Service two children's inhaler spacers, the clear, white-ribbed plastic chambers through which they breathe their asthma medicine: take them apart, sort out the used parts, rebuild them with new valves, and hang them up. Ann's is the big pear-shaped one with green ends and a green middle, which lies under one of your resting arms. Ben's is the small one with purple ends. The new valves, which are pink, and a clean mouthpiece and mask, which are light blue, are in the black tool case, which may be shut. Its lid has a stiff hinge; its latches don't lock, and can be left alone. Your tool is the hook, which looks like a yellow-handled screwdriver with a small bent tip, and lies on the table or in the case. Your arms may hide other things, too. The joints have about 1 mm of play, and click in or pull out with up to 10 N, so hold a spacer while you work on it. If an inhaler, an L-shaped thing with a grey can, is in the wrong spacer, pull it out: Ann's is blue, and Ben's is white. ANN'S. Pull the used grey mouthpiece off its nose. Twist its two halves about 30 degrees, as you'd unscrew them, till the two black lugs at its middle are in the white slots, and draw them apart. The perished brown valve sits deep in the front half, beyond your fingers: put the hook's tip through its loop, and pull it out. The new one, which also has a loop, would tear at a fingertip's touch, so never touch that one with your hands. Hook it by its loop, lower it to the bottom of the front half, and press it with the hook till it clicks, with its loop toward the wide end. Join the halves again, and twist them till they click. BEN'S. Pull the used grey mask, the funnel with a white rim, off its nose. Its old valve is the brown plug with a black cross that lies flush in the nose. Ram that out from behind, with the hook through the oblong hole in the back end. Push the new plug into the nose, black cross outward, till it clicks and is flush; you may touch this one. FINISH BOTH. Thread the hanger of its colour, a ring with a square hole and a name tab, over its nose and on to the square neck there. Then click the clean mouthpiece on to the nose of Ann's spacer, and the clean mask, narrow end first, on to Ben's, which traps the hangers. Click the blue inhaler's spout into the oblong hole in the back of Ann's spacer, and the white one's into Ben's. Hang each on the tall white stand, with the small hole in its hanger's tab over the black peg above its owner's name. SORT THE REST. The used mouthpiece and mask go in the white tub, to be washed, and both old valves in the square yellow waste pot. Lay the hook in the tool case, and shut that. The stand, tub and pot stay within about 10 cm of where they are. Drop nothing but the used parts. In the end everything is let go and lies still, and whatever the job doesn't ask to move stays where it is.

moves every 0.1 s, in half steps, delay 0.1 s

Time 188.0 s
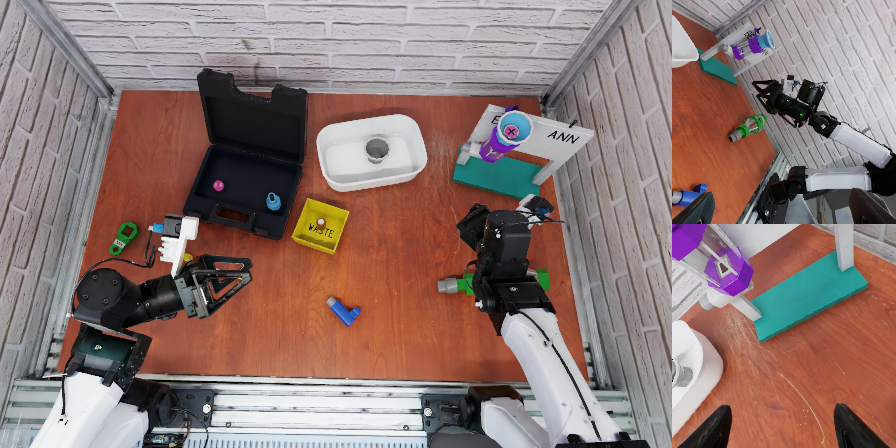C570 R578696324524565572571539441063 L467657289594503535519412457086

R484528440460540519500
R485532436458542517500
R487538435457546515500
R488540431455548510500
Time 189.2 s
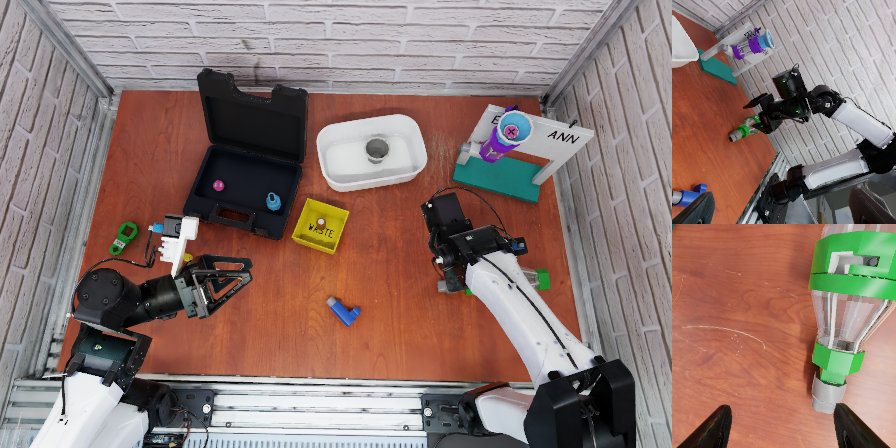C570 R566709304534592519516514402063 L467657289594503535519412457086

R519516463479520480500
R518514467479514480500
R518512467479510482500
R518512469481508482500
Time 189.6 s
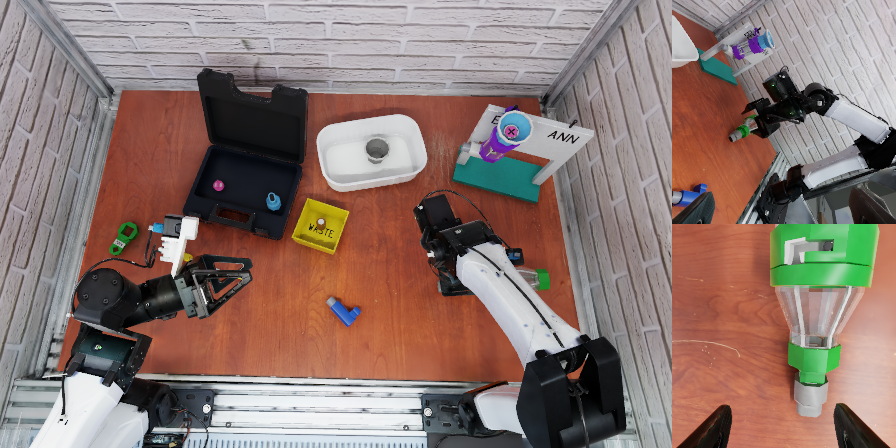C570 R567712301538592509505508400063 L467657289594503535519412457086

R516510468481506482500
R516510468479506482500
R517506471481502482500
R517502475483500483500
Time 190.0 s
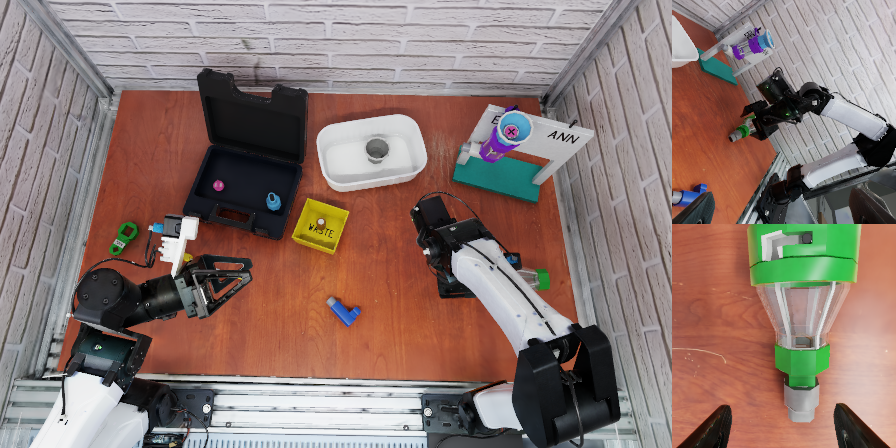C570 R567714299539592504501504400063 L467657289594503535519412457086

R516496479486498485500
R516496479486498485500
R516496479486498485500
R516496479486496485500
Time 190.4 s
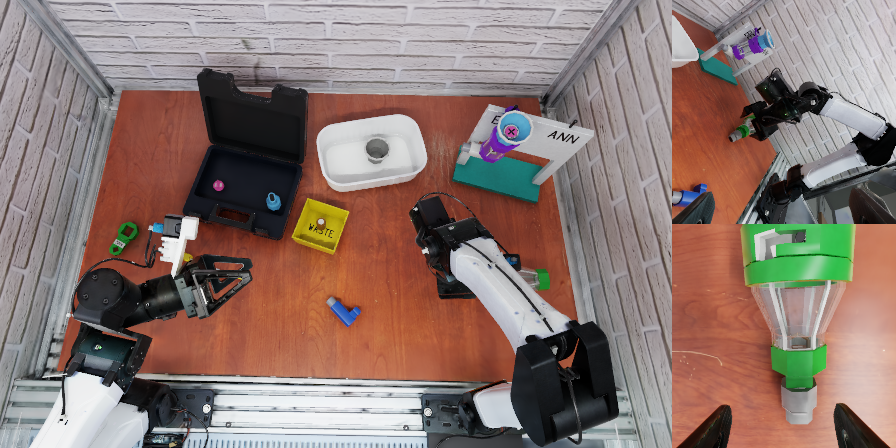C570 R567715298540591503500503400063 L467657289594503535519412457086

R513498482486496485500
R511498486490498490500
R508498491493500495500
R505498495
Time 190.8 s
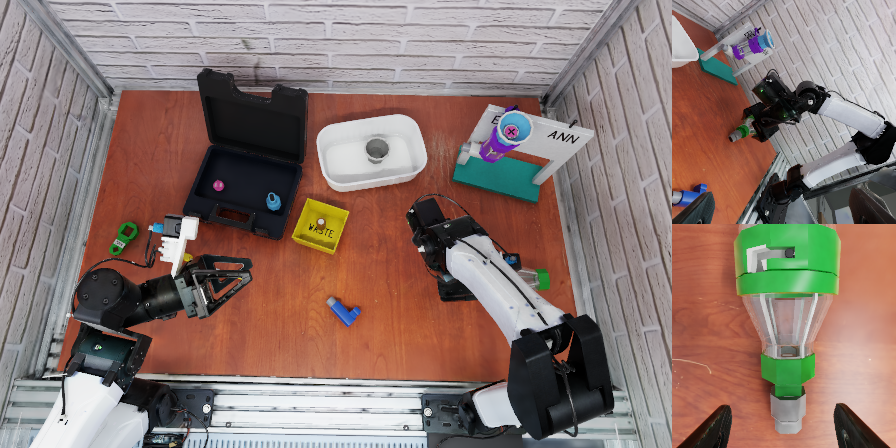C570 R569714296545589499501498400063 L467657289594503535519412457086

hold
hold
hold
hold
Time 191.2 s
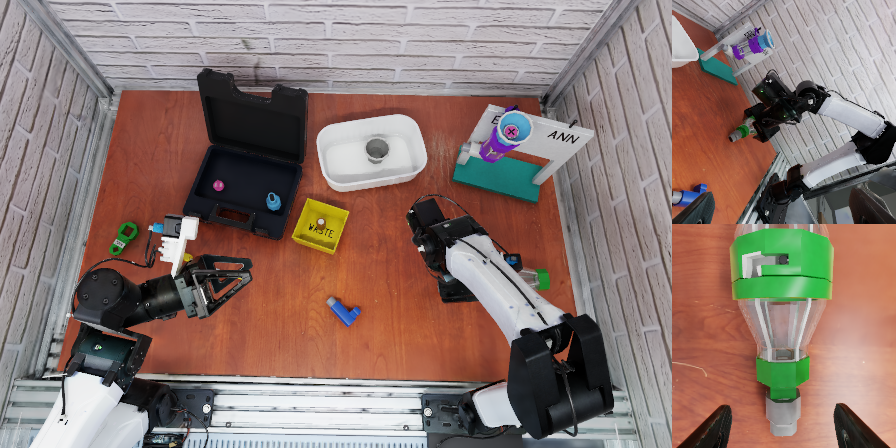C570 R569714296546589498501497400063 L467657289594503535519412457086

R504508503504500501500
R507516505508498503500
R511526506509498504500
R516530503509498504500
R519532507509498504500
R518532511509496504500
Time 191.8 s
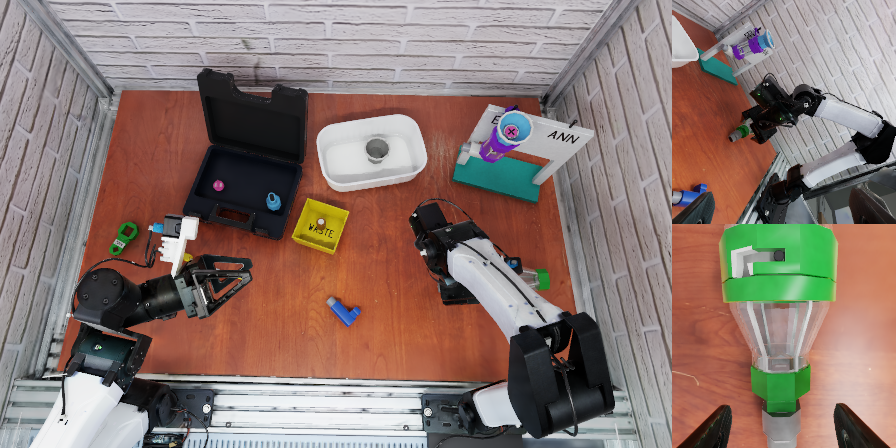C570 R571719295545589498501498400063 L467657289594503535519412457086

R516530511509496504500
R514530511508496501500
R512526510508496501500
R508520510506496501500
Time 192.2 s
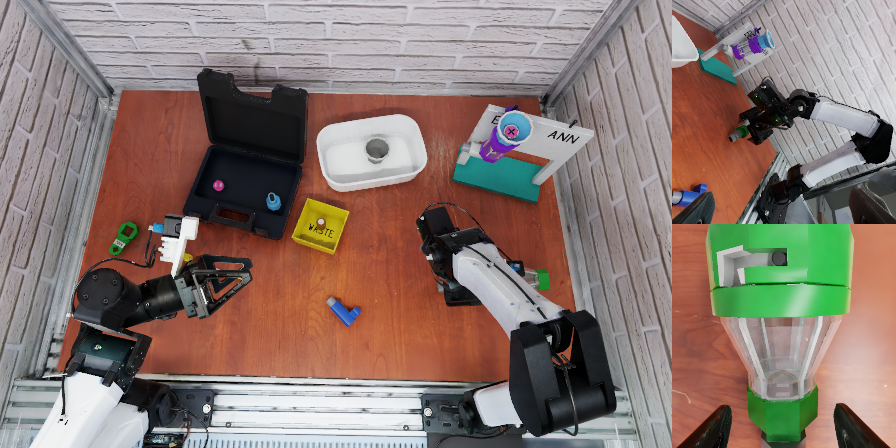C570 R573722296545590500501500400063 L467657289594503535519412457086

R509520504
R510520502
R513524498
R513526498
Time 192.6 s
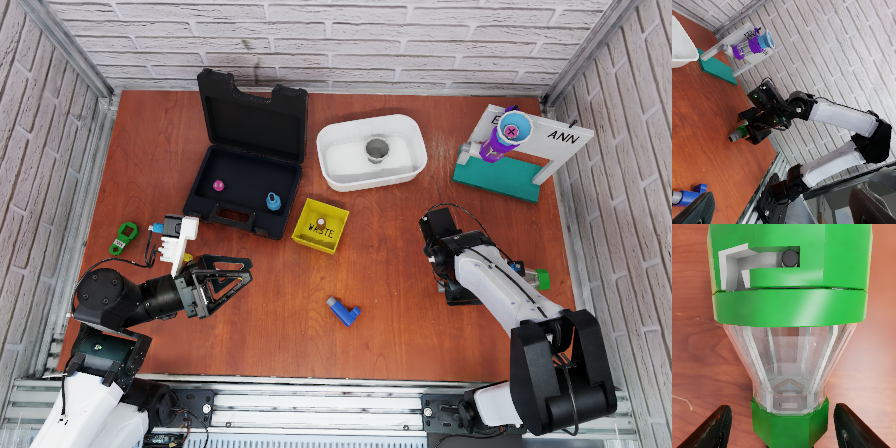C570 R574724297544590502501502400063 L467657289594503535519412457086

R513524498
R509518497
R506514499
R504510499
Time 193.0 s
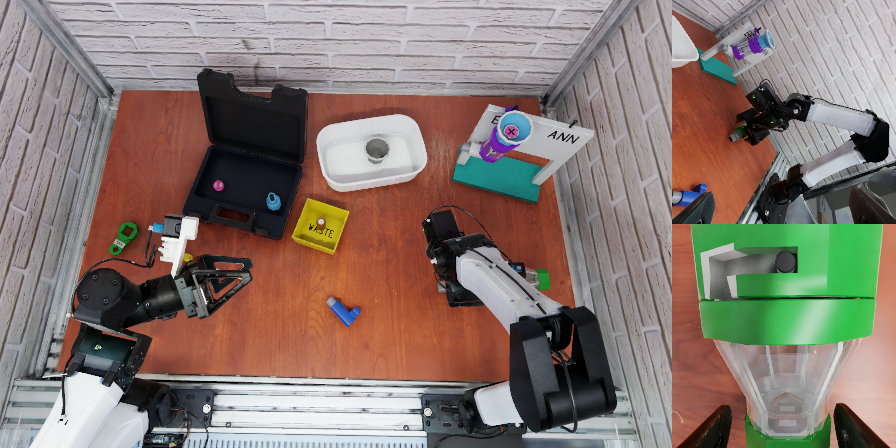C570 R575726297544590502502502400063 L467657289594503535519412457086

R504510499
R505510497
R505510497
R505508497
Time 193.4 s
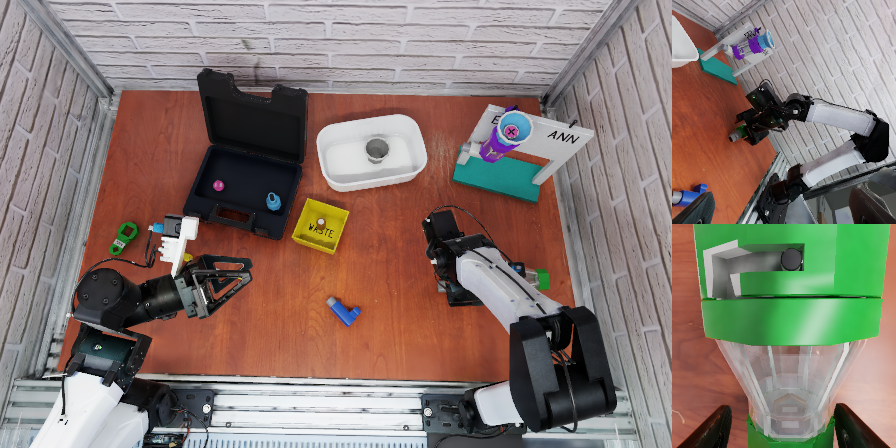C570 R576727297544590503502502400064 L467657289594503535519412457086

R502504498
hold
hold
hold
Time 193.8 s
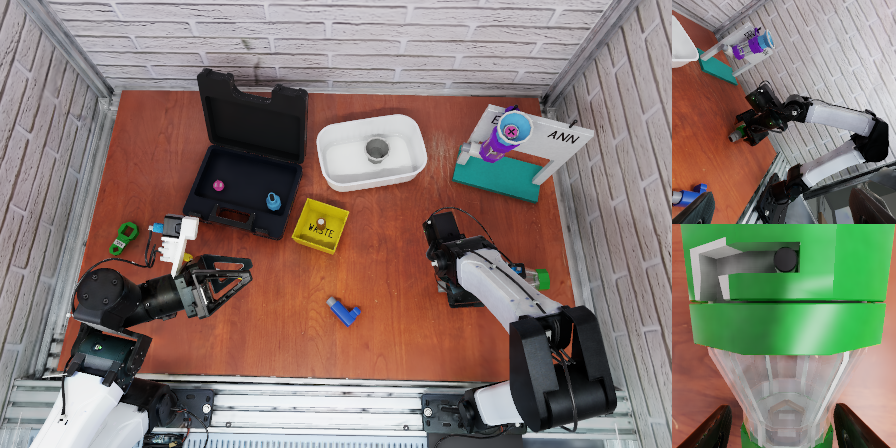C570 R576727297544590503503502400064 L467657289594503535519412457086

hold
R500500500498500500460 L515506507494496499500
R500500500498500500460 L530510516488494498500
R501470492494500499460 L542514518484492499492
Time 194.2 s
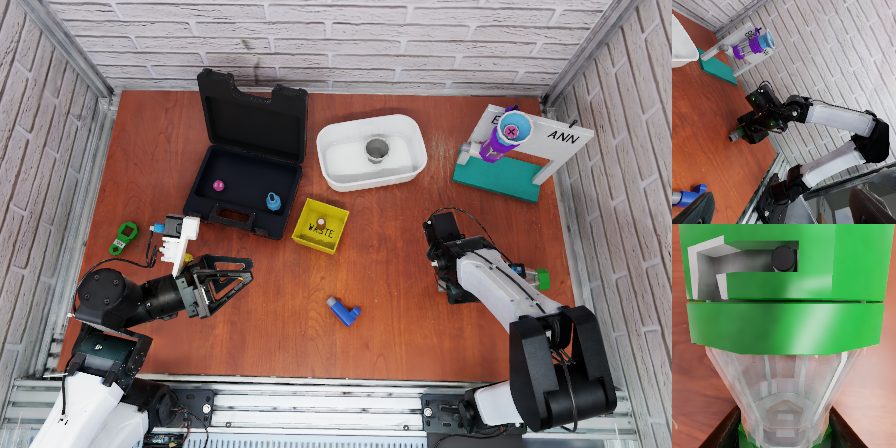C570 R576727296544590503503502400045 L468657289594504534519411458086

R502442486492500499460 L540510524484490497492
R503436484492500499460 L526502523488488498500
R492414497498500502460 L528498523491488496495
R486402501503498505490 L537494521491490494495
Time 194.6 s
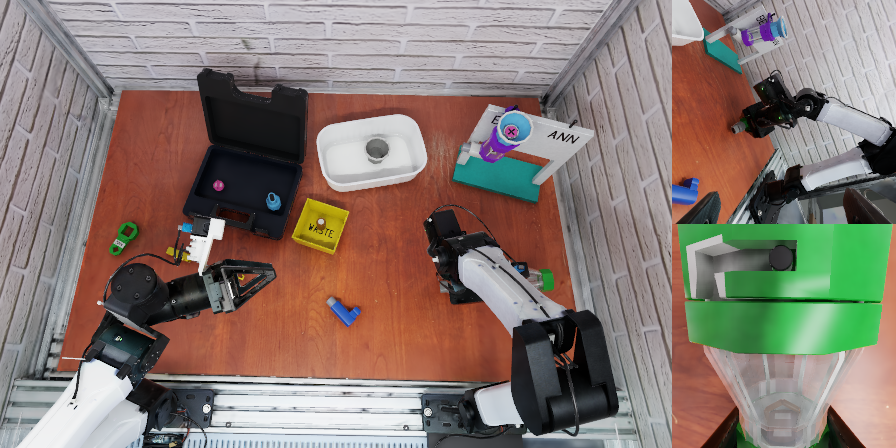C570 R576722295545589499503498400044 L475662290593509535521407469076

R486420501503498505490 L531496520493492495500
R462432497502492513490 L527498519491490494494
R439444491498486520490 L523494518493490495494
R415444497499482526490 L532496516493492495500
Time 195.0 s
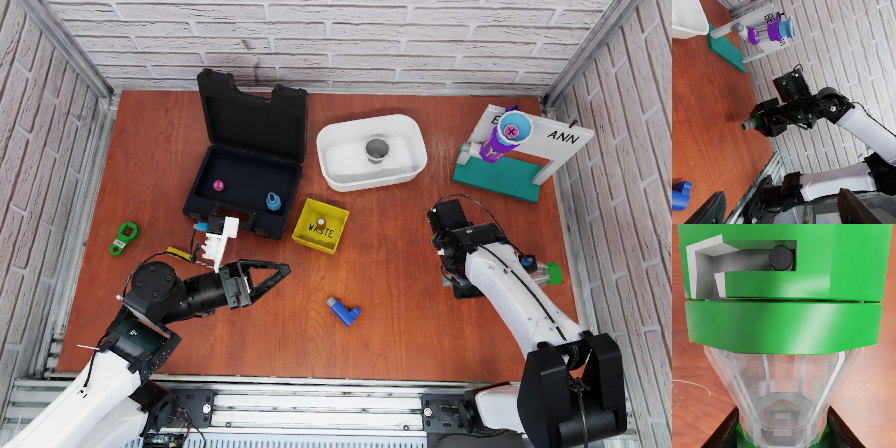C570 R572713296541591501506498400044 L481664292592511537521405476068

R427448499504486525490 L526496513495494495500
R427446497504486525490 L526496515493492495494
R422444492501486527490 L528496513493492495494
R410438494501482529490 L534500512491492496500
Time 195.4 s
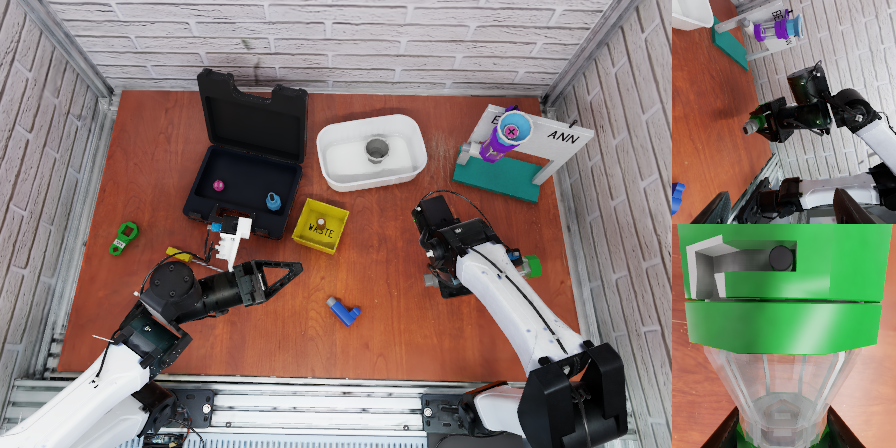C570 R561708296531595504514499401044 L486667293592514536521404482063

R423444496503486527490 L528498511493492495500
R424444492503486527490 L528500513493492495493
R423444488501486529490 L530500512493492495493
R408436490500482533490 L537504509491492496500
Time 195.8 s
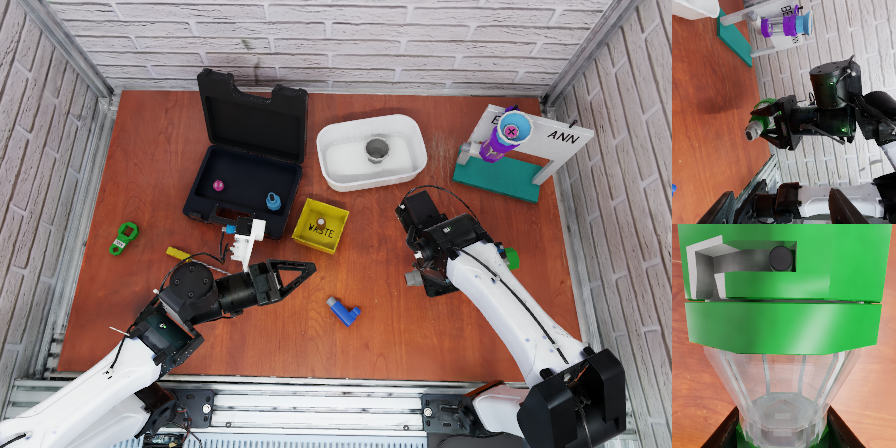C570 R550703296520598505523501403044 L491670293591517537522403488056

R422442492503486529490 L529498509493492495500
R422442492501484529490 L529500509493492495500
R421444490499482528490 L533502508493490495500
R410438492501480531490 L540506505491492496500
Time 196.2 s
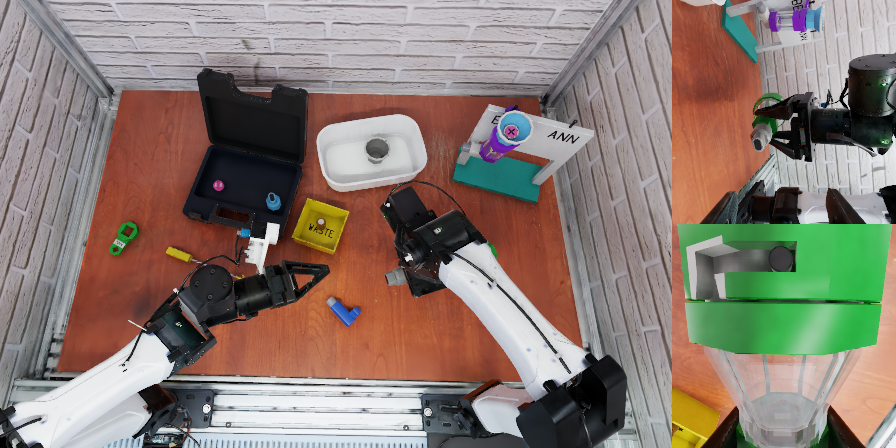C570 R539697296507599507530504405044 L497673292591519537523403494056

R424450494500484524490 L532500504492492497500
R451468491499490516490 L532500504493490495500
R473480491498494510490 L536502500493490495500
R483482493499496508490 L541508499491492496500
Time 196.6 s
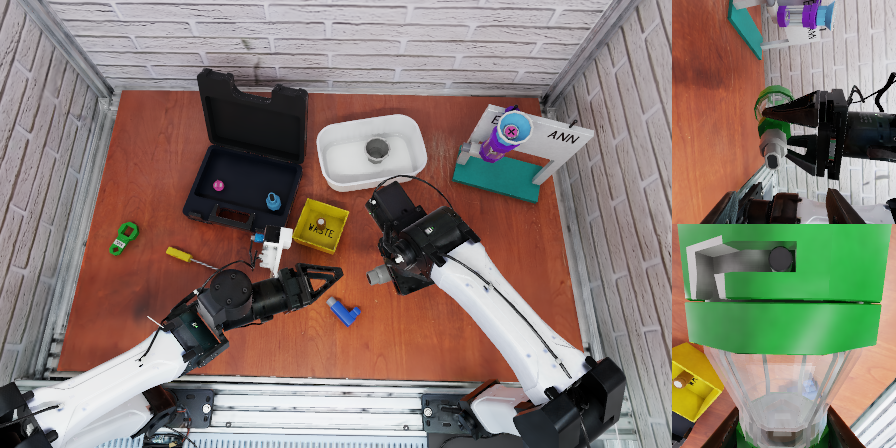C570 R531693296500600507535507407044 L503675291590522538524403499056

R485482495501498508490 L535506500491492496500
R484482497501498508490 L526498503495492495500
R484482499503498509490 L522496502497494495500
R484482499503498507490 L520496500497494495500
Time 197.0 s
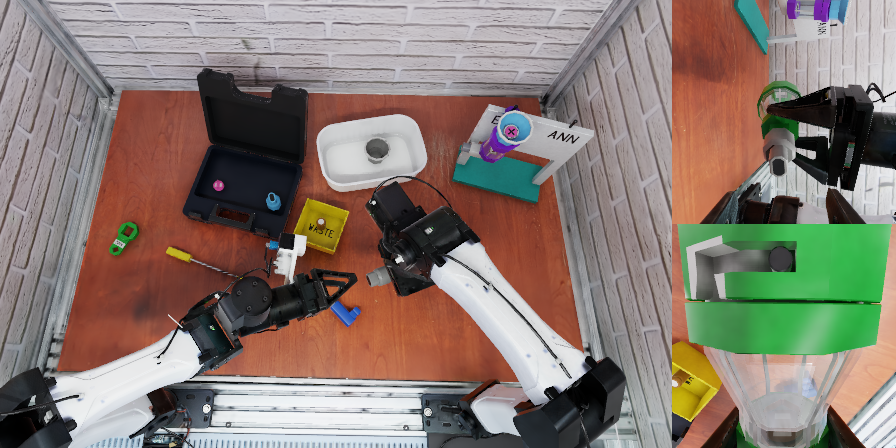C570 R531692295499600506535506407044 L508678289589524538525403504056

R488486500503498507490 L518496501497496495500
R494490501 L516496501497496495500
R500494500 L516496501496496497500
R502494500 L516498499
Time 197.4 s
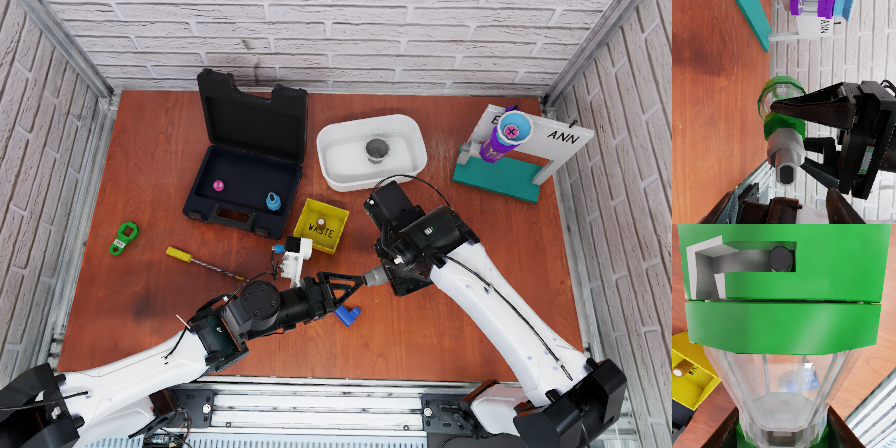C570 R529691295496600506536507407044 L510679288589525538525403506056

R502494502 L512496500
R502494502 L507498505
R502496502 L505496507
R502496502 L503496507
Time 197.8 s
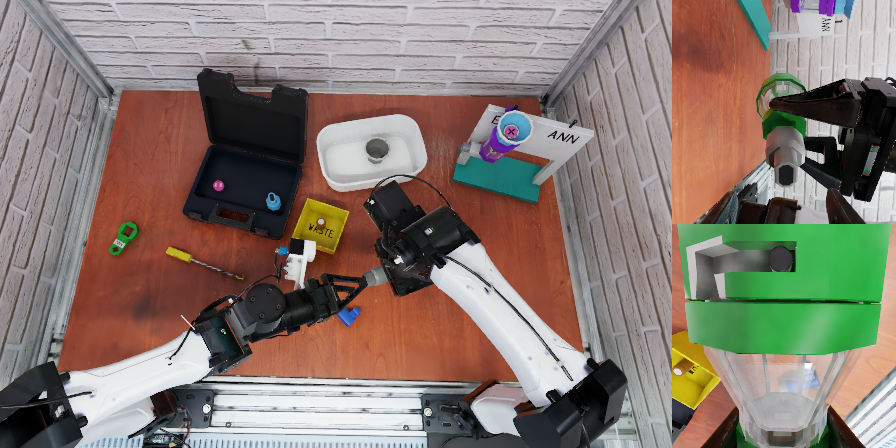C570 R529691295496600507536508407044 L511678288589525538525403507056

L503498505
L503498505
L503496505
L504494503
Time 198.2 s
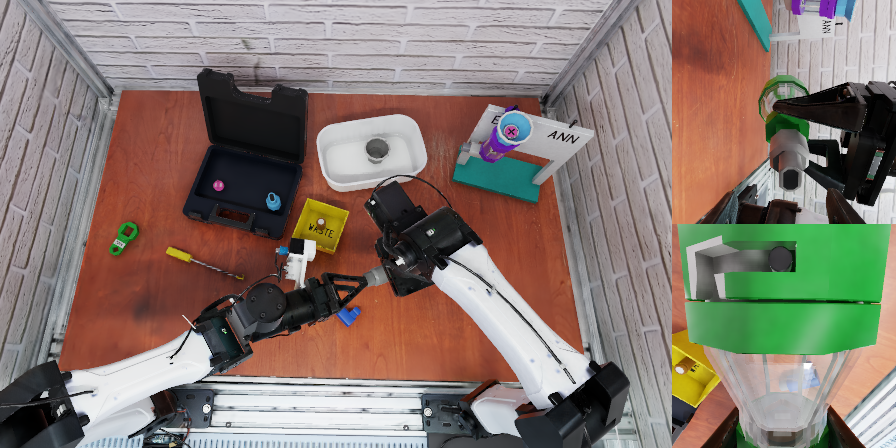C570 R529691295496600507536508407044 L511679288589525539525403507056

L502494502
hold
hold
hold
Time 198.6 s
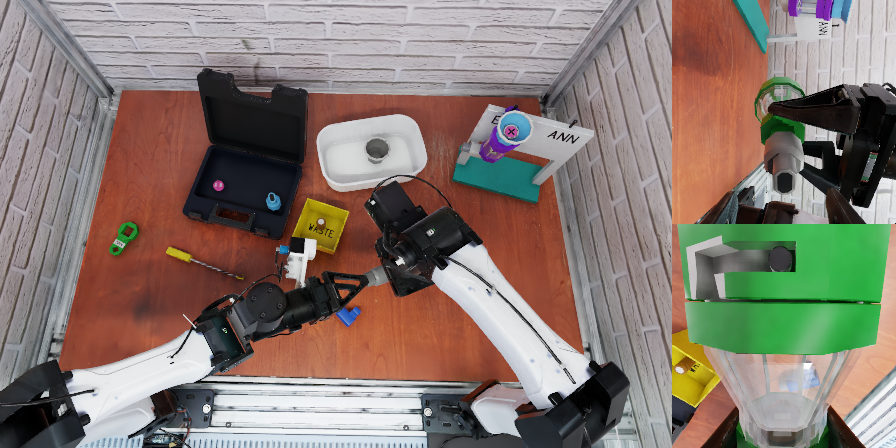C570 R529691295496600507536508407044 L512678289589524539523403507056

hold
L513506506
L525508511
L532508514
L523502510502502500500
